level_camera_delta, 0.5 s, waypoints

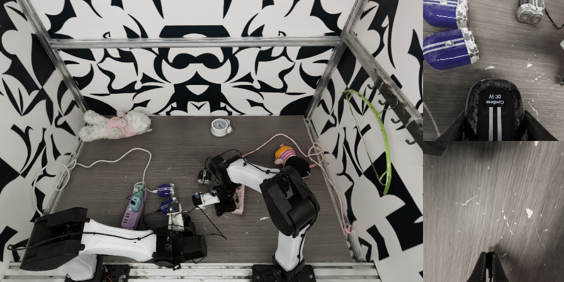R 31 859 345, -20 95 -25, -21 21 96, 9. L -98 845 282, 8 73 68, 98 -18 7, 57. Camera 891, 0 78 63, 100 0 0

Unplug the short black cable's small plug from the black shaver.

R500504498496497499491 L479524503506486517459
